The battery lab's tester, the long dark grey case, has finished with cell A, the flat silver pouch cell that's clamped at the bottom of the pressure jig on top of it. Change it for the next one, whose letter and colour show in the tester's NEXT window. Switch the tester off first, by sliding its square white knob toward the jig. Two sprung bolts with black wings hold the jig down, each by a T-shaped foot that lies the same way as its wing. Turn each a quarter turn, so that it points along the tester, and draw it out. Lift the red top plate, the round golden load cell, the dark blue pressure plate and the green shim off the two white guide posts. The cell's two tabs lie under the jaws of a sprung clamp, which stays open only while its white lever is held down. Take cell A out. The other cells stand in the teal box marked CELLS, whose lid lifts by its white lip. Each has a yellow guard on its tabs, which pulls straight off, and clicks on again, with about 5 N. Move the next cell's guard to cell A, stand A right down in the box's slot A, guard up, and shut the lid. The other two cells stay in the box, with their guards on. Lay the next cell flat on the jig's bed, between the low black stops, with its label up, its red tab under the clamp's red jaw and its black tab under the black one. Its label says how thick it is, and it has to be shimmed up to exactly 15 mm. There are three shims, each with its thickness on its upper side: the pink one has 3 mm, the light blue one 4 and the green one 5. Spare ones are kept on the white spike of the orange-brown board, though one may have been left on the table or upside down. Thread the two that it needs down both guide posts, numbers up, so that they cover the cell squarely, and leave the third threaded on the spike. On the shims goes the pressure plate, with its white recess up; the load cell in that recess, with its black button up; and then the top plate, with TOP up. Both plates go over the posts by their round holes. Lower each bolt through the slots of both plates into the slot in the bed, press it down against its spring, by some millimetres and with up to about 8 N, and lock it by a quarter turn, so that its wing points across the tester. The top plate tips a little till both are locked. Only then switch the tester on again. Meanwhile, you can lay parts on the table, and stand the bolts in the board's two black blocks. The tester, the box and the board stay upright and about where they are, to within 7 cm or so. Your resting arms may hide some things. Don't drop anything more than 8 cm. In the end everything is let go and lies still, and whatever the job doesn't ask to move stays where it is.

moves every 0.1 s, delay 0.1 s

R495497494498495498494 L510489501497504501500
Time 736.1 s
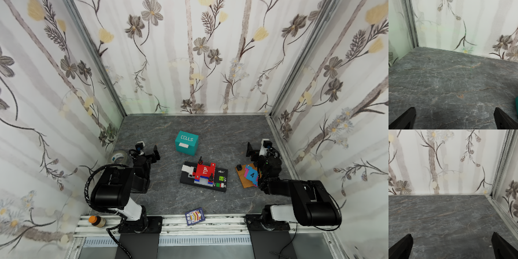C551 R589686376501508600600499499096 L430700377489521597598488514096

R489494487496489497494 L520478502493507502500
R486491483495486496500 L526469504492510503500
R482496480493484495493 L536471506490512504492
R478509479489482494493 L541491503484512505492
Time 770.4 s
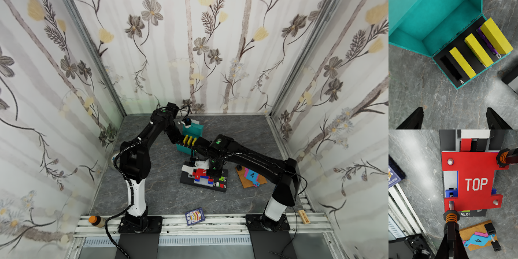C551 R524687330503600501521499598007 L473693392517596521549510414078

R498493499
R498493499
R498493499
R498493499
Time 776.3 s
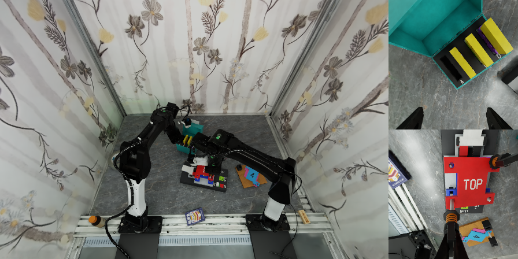C551 R522681331502600500521499598007 L473693392517596521549510414078

R504494498
R504495498
R504495498
R504495498
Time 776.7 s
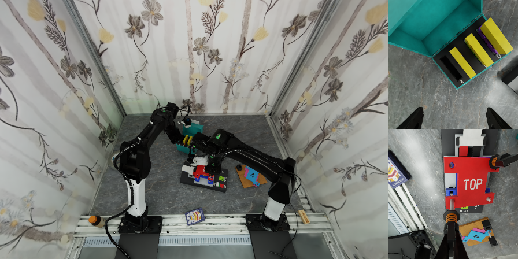C551 R521681331502600500521499598007 L473693392517596521549510414078

R503495498
R503496499
R503496498
R503496498
R503496498
R503497498
R503497498
R503497498
R503497498
R503497498
R503497498
R503497498
R502497499
R502497498
R502500499
R502503499
R503506499
R503509498
R504511498
R504513498
R503513499
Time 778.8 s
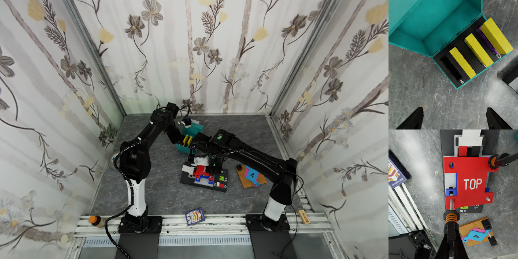C551 R522681331501600501521498598007 L473693392517596521549510414078

R502513499
R502513500
R502512500
R502512500
R502512500
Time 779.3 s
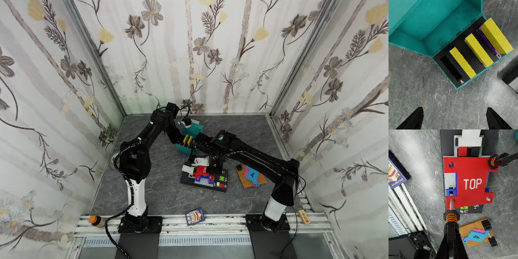C551 R522681331500600502522498598007 L473693392517596521549510414078

R501512500
R501511500498500497493
R500510501
R499510501
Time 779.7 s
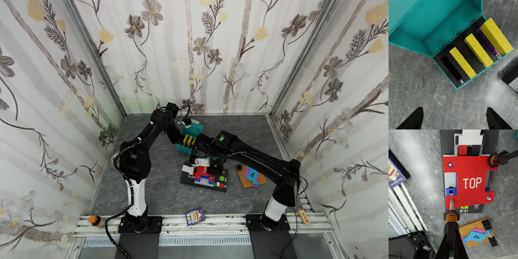C551 R524681330502600502522498598007 L473693392517596521549510414078

R497509501
R496509502
R497509502
R497509501
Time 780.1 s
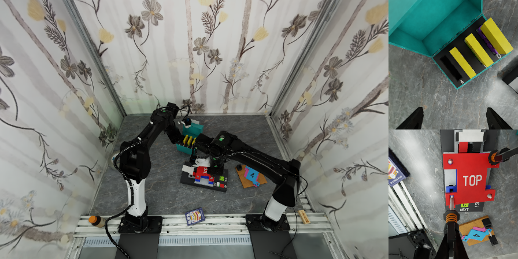C551 R524681330502600502522498598007 L473693392517596521549510414078

R498508501
R498506501
R498502500
hold
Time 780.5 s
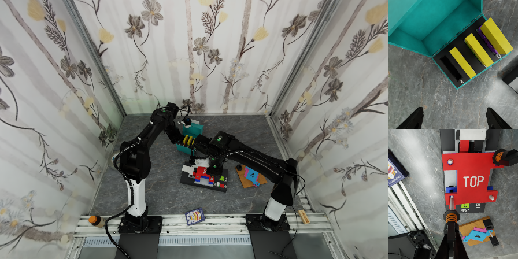C551 R524683330504600500522499598007 L473693392517596521549510414078

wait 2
R500490501501500501493
R501480501501501502493
R514475507502507503493
R526474513502513504493
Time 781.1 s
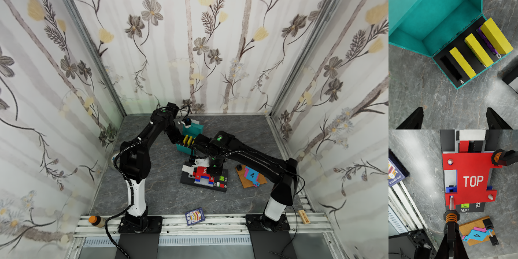C551 R524682330503600500522499598007 L473693392517596521549510414078

R532478515503515503493
R542479519506518501493
R553481522509519499493
R550486520508518498493
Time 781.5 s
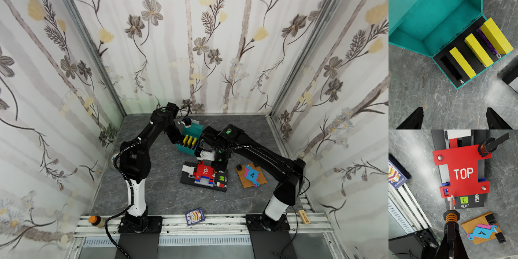C551 R534677337499600500539500592007 L473693392517596521549510414078

R540490513505516501493
R535493512503516502493
R532495511501515502493
R534494513502516503493
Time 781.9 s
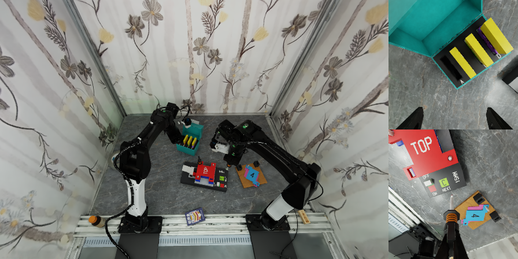C551 R546677341502600502553497584007 L473693392517596521549510414078

R533494512502516503493
R532495510502515503493
R532495512501516502493
R533496513499516501493
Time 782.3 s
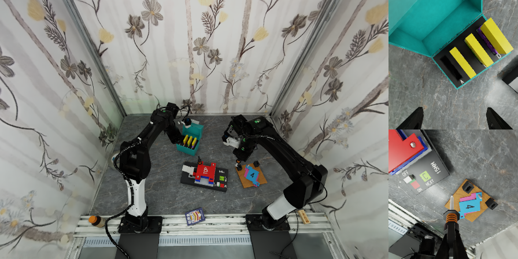C551 R560677347503600501570497571007 L473693392517596521549510414078

R528497511498514501493
R529499512499514501493
R529499515500514502493
R529498516501514502493
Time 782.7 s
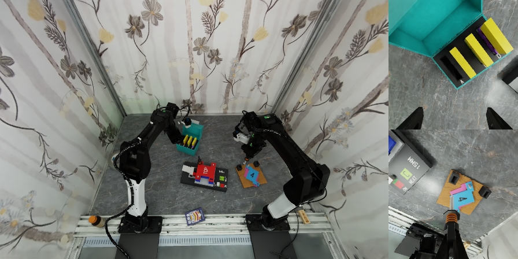C551 R571678350504600498580498560007 L473693392517596521549510414078

R531500518500515502493
R530501520500515502493
R525500518500513501493
R523503517501513501493
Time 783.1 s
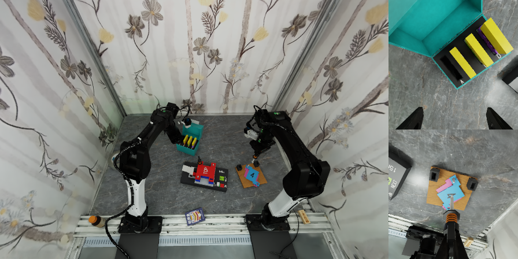C551 R583680355504600494590499544007 L473693392517596521549510414078

R520504516502512501493
R519505515502512502493
R516504515503511502493
R509501513503508502493
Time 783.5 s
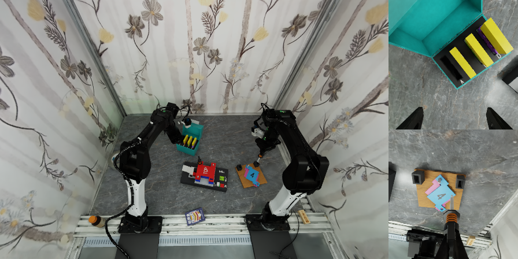C551 R592684358503599491595500530007 L473693392517596521549510414078

R503501511504505501493
R499502509504504501493
R499504508504503501493
R499507506503503502493
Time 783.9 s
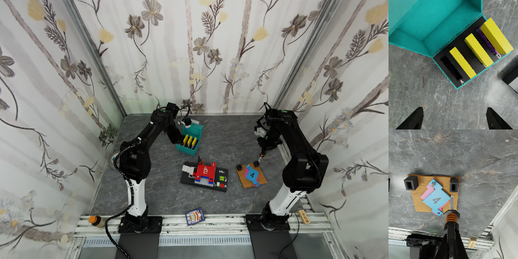C551 R594685360503600492597499526007 L473693392517596521549510414078

R499508504502503502493
R499508504502503502493
R498508504502503501493
R498506503502502501493
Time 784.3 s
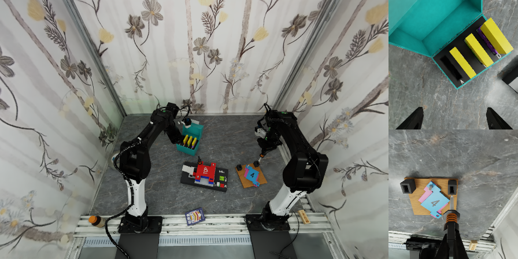C551 R595688360503600492597499524007 L473693392517596521549510414078

R497503503
R497500503
R497499502
R497499502
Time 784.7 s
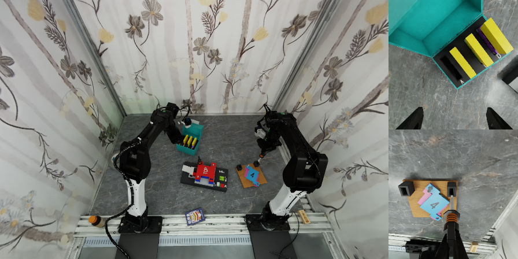C551 R595689361503600493597499524007 L473693392517596521549510414078

R497499501
R497499501
R497499500
R498499500
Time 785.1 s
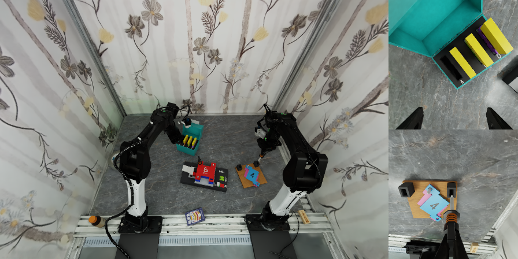C551 R595690361503600493597499523007 L473693392517596521549510414078

R498498500
R498498500
R498498500
R499498500
R499498500
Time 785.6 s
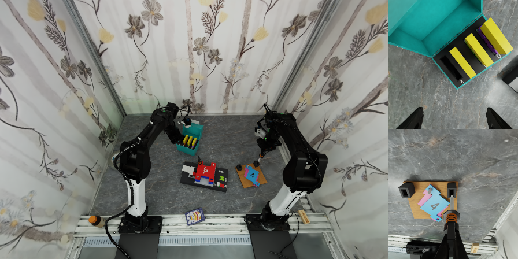C551 R595690361503600493597499522007 L473693392517596521549510414078

R499498500
R500498500
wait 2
R501502499501501501493
R501505499
R501509499
R502511500501501501493
R503511501
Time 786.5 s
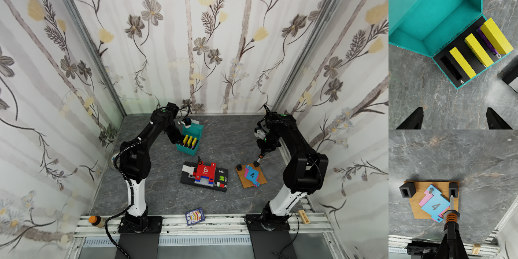C551 R594692360501600493598500522007 L473693392517596521549510414078

R502510502
R502509502
R501510502
R501510502
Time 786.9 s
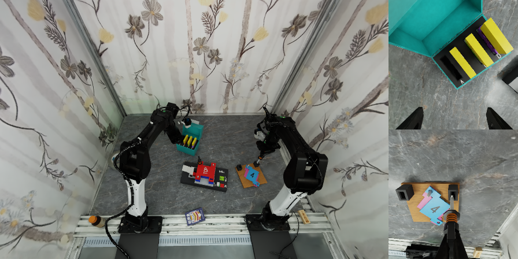C551 R595695360501600493598500521007 L473693392517596521549510414078

R501510502
R501511502
R501512500
R500513502498500500493
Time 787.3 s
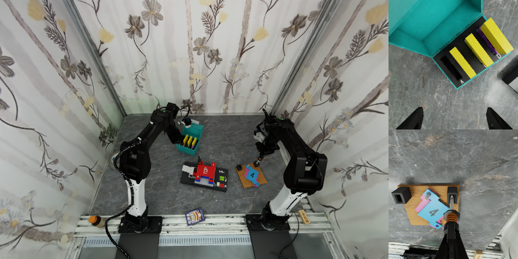C551 R595697360501600494598500521007 L473693392517596521549510414078

R499512503496500499493
R499512504495500499493
R500513506492501499493
R500512509491500498493
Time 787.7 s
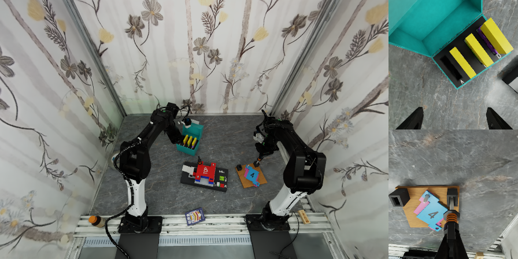C551 R595699361501600493598500521007 L473693392517596521549510414078

R500508510490500497493
R499506508490500497493
R500505506493500497493
R500504504496500498493
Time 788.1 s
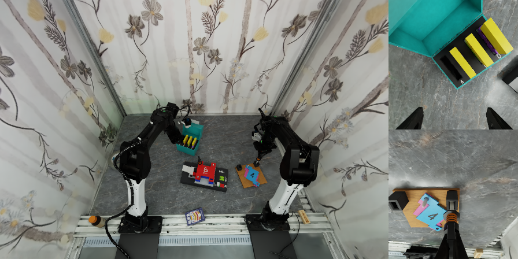C551 R595701363502599484598501520007 L473693392517596521549510414078

R501504503497499498493
R500503502
R500503502
R500504502
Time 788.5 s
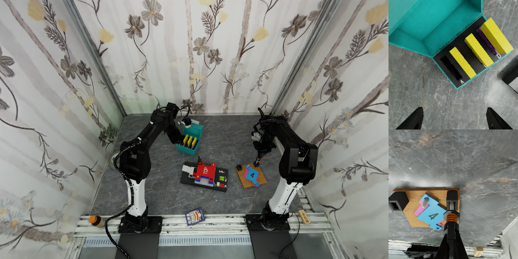C551 R595701363503599483598501520007 L473693392517596521549510414078

R500504502
R501503501
hold
hold
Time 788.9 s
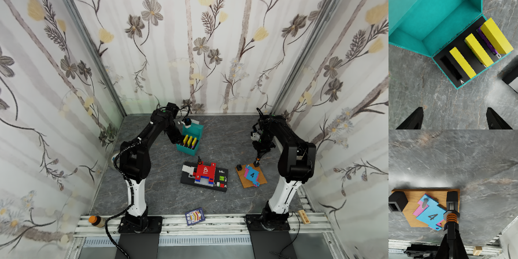C551 R594702364503598481598501521007 L473693392517596521549510414078

hold
R501501500500500500523
R501501500500500500523
R501500500500500500518
hold
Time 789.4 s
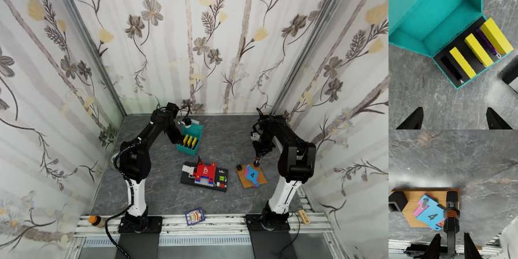C551 R595702364504598481598500521029 L473693392517596521549510414078

hold
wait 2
R499483503
R498466506
R481455503505503500500
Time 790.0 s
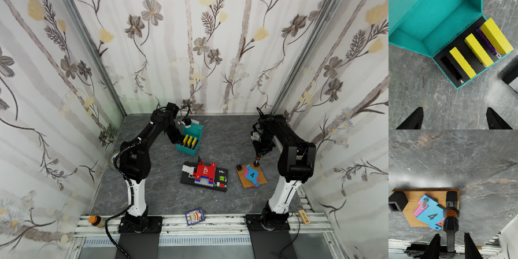C551 R595699366504599483598500521029 L473693392517596521549510414078

R464454493508506501500
R452467482505508501500
R450470482504509501500
R454476485503511501500
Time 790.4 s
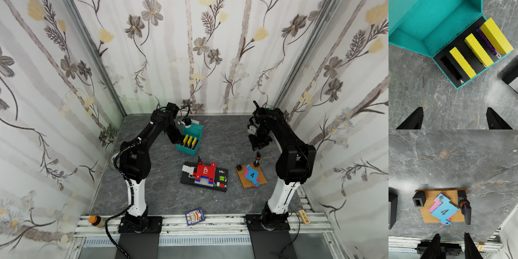C551 R582688366505599490598497519029 L473693392517596521549510414078

R468483490502510501500
R468485490504510502500
R465486491505510502500
R458484491507510502500
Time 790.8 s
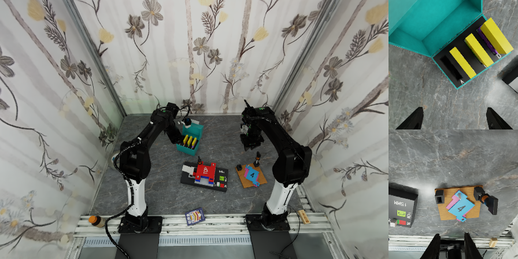C551 R572686364505599490599496512029 L473693392517596521549510414078

R464484492507508502500
R465483494508509502500
R464483495509511503500
R459483495510511502500
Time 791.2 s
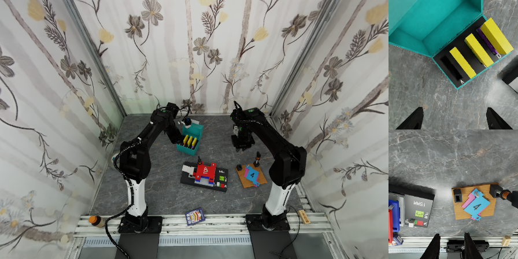C551 R560685362505600493600496509029 L473693392517596521549510414078

R466486496509509502500
R467487497509509502505
R466489498509510502505
R460489499510511501500
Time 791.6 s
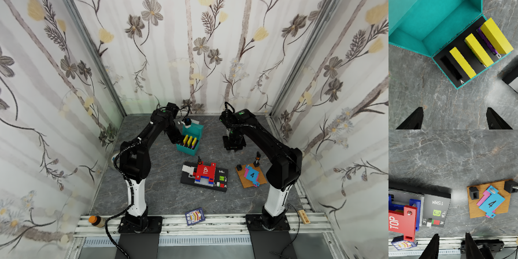C551 R548682359504600499600496501034 L473693392517596521549510414078

R466492500508509501500
R466497501507509501500
R466500501507510500500
R460498501508511500500
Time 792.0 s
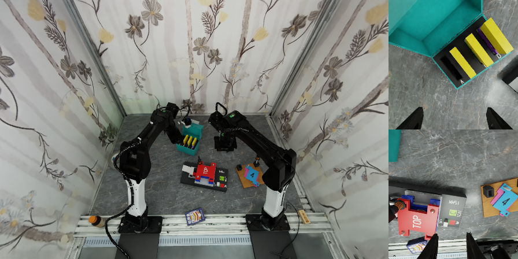C551 R536681358504600505600496496034 L473693392517596521549510414078

R466497500508508501500
R467498500508509501500
R468499500508510500500
R465500502508510500500
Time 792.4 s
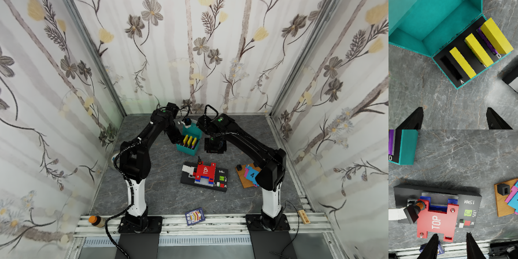C551 R525681356504599510600496492034 L473693392517596521549510414078

R468501500507508500500
R477504499505508499500
R485505501504507498500
R489506502503506498500
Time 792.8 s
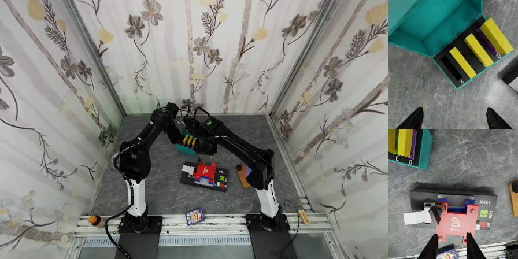C551 R514682356505599515599497485034 L473693392517596521549510414078

R491507501503505498500
R492505500503504498500
R493503501503503499500
R492503501503503499500
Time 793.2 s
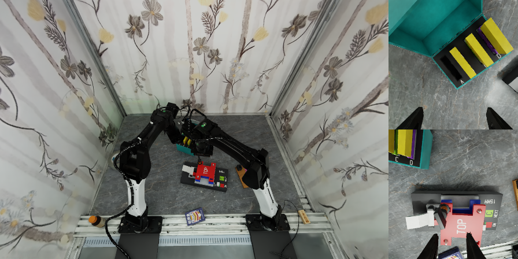C551 R511685355508599515598495482034 L473693392517596521549510414078

R493503501503503499500
R493503501503503499500
R495502502503502499500
R498500502503502499500
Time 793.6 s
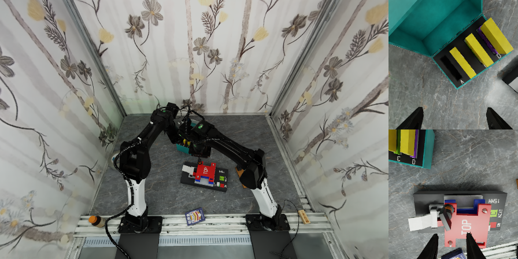C551 R509686355509598516598495481034 L473693392517596521549510414078

R499499502
R500498502
R499498502
R499498502
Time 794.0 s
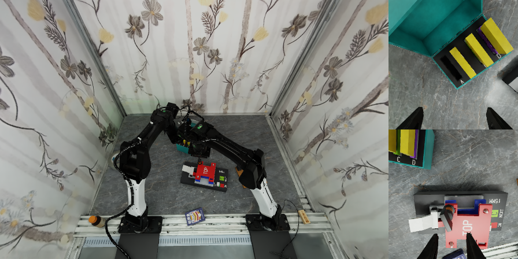C551 R509687355509598517598494480034 L473693392517596521549510414078

R499498501
hold
hold
hold
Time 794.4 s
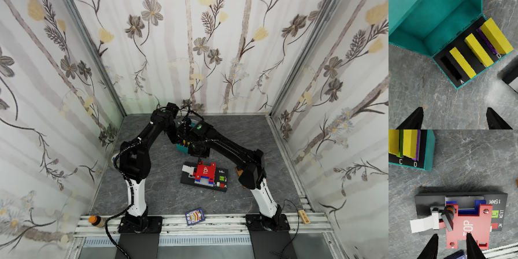C551 R508686356510598518598494479034 L473693392517596521549510414078

hold
R499504501499493500500
R497508502498486499500
R495512502497480498500
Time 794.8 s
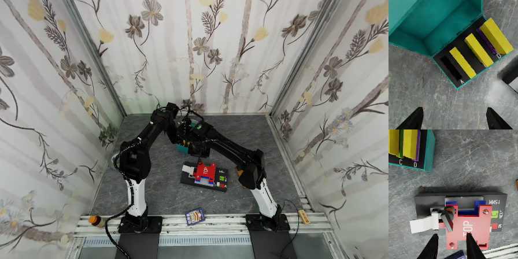C551 R508686356509598519598494483034 L473693392517596521549510414078

R494515502497476498500
R493518502496475497500
R493520502496474498500
R494518501496480499500
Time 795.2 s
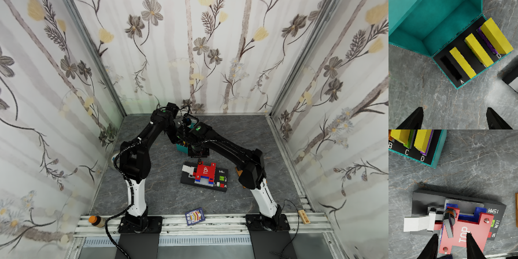C551 R507690357509598519599490504034 L473693392517596521549510414078

R497518499497486500500
R497514499498491501500
R498513498498494502500
R498508499499496504500
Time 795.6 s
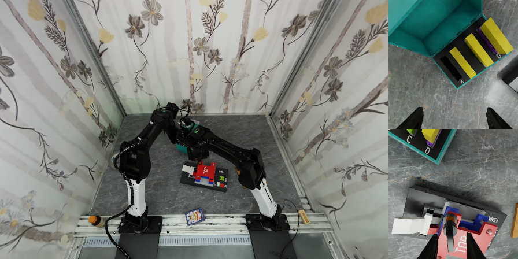C551 R507695356510598517598487515034 L473693392517596521549510414078

R499507498499498504500
R499502498499498504500
R498495499500498505500
R498492499500498505500
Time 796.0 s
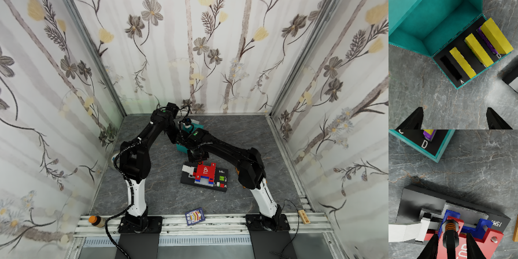C551 R507699356511598517598486516034 L473693392517596521549510414078

R499492498500499505500
R500492497500499505500
R500492497499499504500
R499491498500499504500
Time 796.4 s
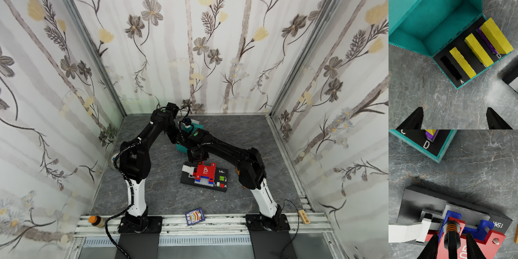C551 R507699356510598516598488516034 L473693392517596521549510414078

R498493499500499503466
R499496500500499502466
R500499500500500501486
R499501500500500501493
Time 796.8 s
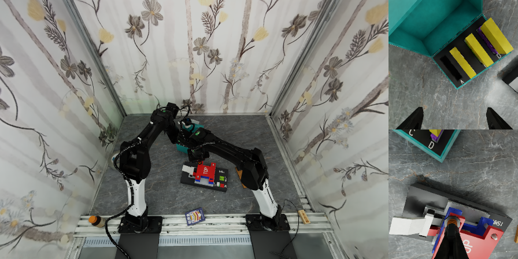C551 R507697356507598517598490517007 L473693392517596521549510414078

R499501499500500501493
R499501500500500500493
hold
hold
